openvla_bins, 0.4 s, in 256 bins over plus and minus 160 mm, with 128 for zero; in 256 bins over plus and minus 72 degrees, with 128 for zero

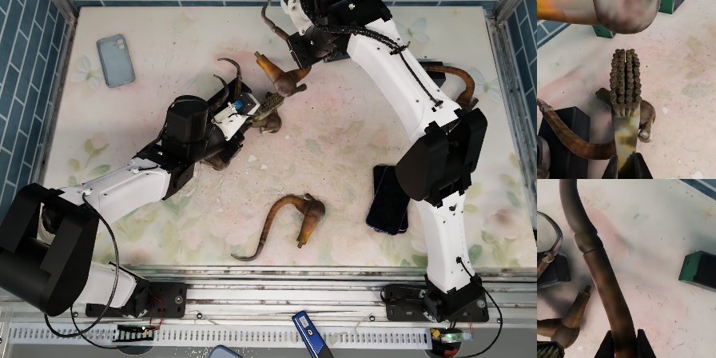R 71 -267 814, -23 -11 97, 85 -50 15, 18. L -51 -117 827, 59 -39 70, 62 78 -9, 14. Camera 843, -1 -34 -94

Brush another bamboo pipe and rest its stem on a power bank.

128 127 127 128 128 128 0 128 128 128 128 128 128 0
